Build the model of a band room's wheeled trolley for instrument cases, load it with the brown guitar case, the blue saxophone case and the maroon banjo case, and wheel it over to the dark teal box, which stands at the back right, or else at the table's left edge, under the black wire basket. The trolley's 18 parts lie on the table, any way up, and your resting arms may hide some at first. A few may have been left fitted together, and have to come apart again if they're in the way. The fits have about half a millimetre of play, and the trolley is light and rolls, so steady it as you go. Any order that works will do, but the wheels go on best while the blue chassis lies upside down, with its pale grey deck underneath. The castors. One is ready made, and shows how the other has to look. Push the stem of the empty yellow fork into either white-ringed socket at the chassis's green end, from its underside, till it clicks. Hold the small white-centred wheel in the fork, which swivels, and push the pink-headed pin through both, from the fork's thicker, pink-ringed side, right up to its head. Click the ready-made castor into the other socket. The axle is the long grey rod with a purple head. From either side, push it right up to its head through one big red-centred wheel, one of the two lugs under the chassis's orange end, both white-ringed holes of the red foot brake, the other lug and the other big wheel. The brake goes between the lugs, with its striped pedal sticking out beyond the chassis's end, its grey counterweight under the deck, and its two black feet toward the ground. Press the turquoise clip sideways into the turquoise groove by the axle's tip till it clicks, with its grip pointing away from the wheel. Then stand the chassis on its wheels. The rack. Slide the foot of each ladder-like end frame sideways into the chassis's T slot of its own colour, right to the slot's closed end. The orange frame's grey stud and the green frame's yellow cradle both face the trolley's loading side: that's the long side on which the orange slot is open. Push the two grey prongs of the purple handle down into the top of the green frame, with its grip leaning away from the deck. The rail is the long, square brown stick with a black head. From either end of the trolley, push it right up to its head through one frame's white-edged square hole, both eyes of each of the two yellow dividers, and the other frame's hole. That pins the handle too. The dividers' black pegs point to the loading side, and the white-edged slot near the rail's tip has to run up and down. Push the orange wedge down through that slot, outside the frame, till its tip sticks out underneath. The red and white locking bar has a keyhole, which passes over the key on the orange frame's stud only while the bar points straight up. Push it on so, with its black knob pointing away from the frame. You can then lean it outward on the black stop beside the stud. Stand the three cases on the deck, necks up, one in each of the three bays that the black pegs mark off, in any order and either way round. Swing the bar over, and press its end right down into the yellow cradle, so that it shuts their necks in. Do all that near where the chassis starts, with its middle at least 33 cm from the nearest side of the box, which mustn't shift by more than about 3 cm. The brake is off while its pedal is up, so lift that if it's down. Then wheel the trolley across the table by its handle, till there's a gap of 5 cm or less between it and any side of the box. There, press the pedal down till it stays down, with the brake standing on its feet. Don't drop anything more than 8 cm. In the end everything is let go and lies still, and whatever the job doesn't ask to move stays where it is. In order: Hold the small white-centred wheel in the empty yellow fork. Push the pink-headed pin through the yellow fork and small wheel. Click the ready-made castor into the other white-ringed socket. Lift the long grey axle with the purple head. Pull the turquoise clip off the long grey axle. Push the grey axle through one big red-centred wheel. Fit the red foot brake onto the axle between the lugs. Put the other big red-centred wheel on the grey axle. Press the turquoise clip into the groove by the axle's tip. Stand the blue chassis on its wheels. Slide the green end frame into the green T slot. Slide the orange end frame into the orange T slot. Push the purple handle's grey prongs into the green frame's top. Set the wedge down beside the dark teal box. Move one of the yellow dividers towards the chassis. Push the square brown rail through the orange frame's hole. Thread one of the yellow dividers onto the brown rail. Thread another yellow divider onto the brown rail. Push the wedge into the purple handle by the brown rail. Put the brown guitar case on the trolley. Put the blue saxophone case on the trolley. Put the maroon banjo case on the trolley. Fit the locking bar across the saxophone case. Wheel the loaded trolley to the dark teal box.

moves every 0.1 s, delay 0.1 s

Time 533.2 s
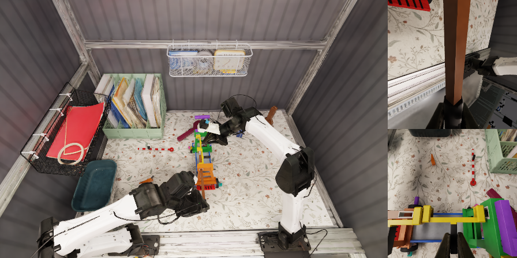C551 R509675369429571497495498600007 L508677298570572504571430504017

R498499497
R498499497
R498499497
R498499498
R498499498 L500499498
R499499498 L500499494
R499499498 L500499493
R499499498 L500499494
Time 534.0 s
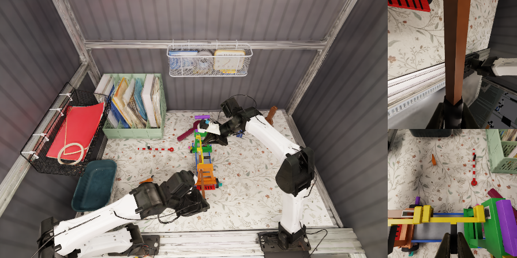C551 R509675368429571496494500600007 L508677298570571503571430505017

L500500496
R499499502 L499500497
R499499503 L499500497
R499499503 L499500497
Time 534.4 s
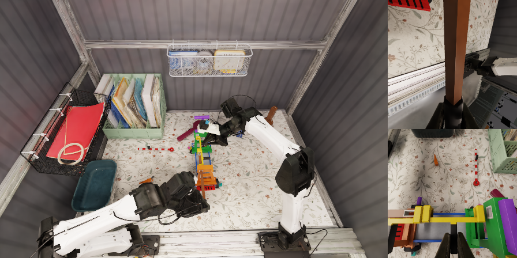C551 R508675367429571495494501600007 L508677297570572504571430506017

R499499503 L499500498
R500499503 L499500498
R501499504
R501499504
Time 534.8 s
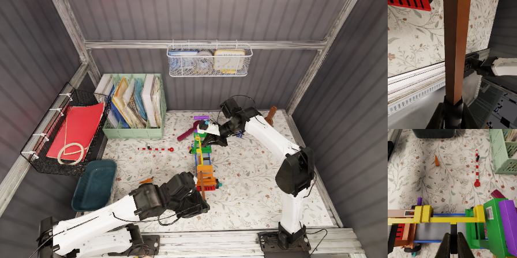C551 R508675367429570494493501600007 L508677297570572504571430506017

R502500504
R502500504
R502500504
R502500504
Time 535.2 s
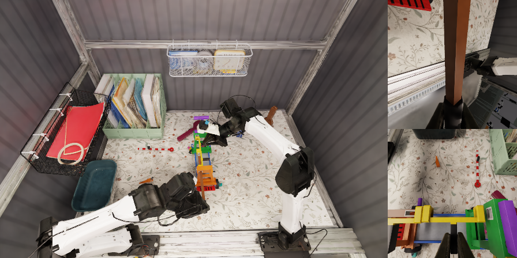C551 R508675366429570494493501600007 L508677297570572504571430506017

R502500504
R501500506502500500494 L500502500501499501490
R501499508 L499502500501498502490
R501499507 L501502498
R501501506 L502500495499499502490
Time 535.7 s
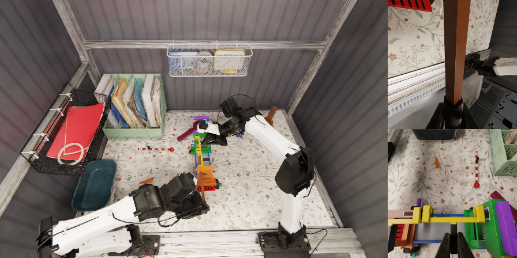C551 R508674367428570495493500600007 L508677296569572505572431505017

R502503503 L502500495
R502504503 L502499497
R502504503 L501499499
R502504503 L501498499
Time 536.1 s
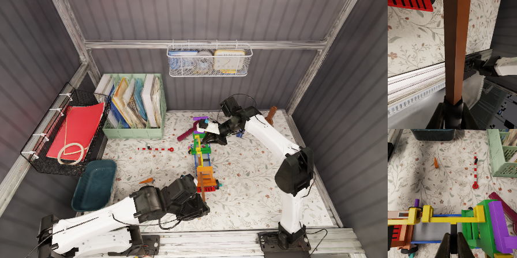C551 R507673367428569495493499600007 L508678295568573506573432505017

R502504503
R502503502
R501502501
L501498499
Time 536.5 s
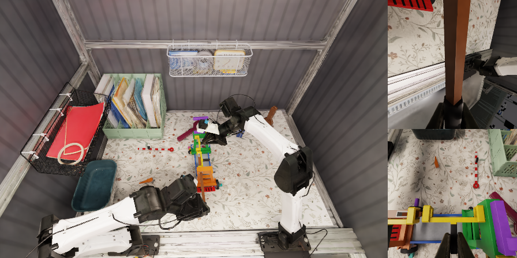C551 R507674367429570494492500600007 L508677295568573506573432505017

hold
hold
hold
hold
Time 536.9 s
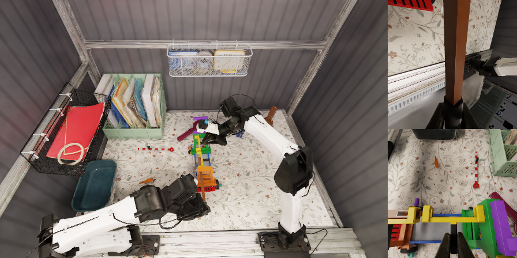C551 R507674367429570494492500600007 L508677295568573506573432506017

hold
L501500503
L501499505501498500490
L502499506
L502499506
L501499508
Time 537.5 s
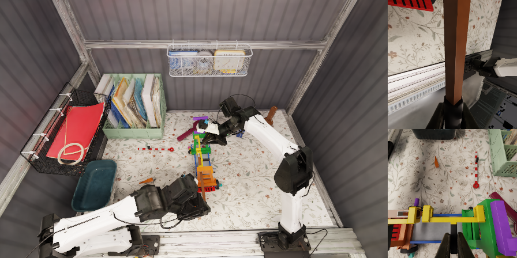C551 R507674368429570494492500600007 L508677296567574506573432507017

L501499508
L500499509
L500500510
L500500508
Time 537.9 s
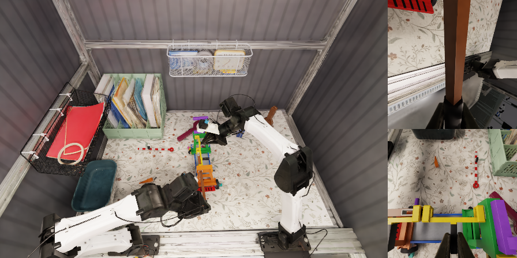C551 R507674368429570494492500600007 L509677297567574506573432508017

L500501506
L500501504
L500501504
L500501505
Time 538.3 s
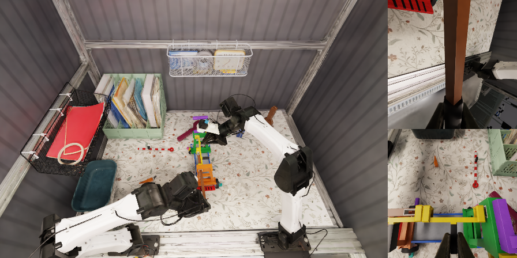C551 R508674368429570495492500600007 L509677298568573506573432508017

L500501505
L500501504
L500501503
L501500502
hold
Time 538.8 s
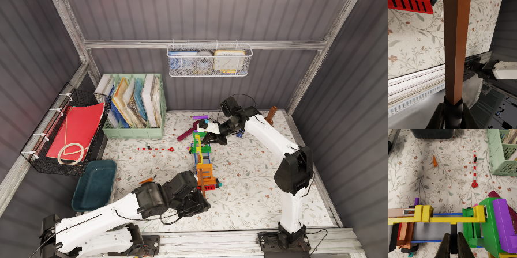C551 R508674368429570495493499600007 L508677298568574506573432507017

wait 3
L501500498
L501500495
L501500495
L500500497
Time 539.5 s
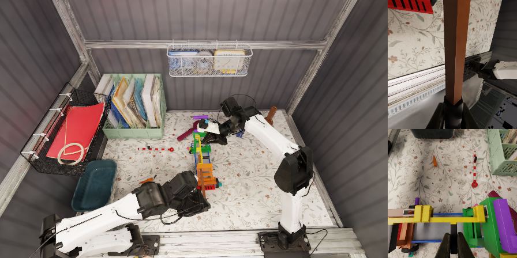C551 R508674368429570495493499600007 L508677298567574506573432507017

hold
hold
hold
hold
hold
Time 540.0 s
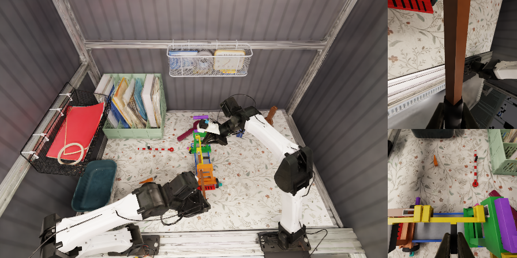C551 R508674368429570495493500600007 L509677298567574506574433507017

hold
hold
hold
hold
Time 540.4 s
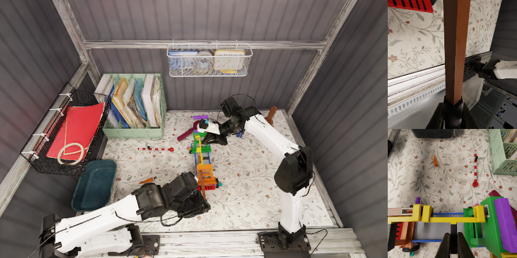C551 R508674368429570495493500600007 L508677298567574506573432507017

hold
R498499502501499500494 L500500499
R497499502501498501494 L500500498
R498499502 L500500495
R499501502 L501500494499501500490
R499502501 L501500495
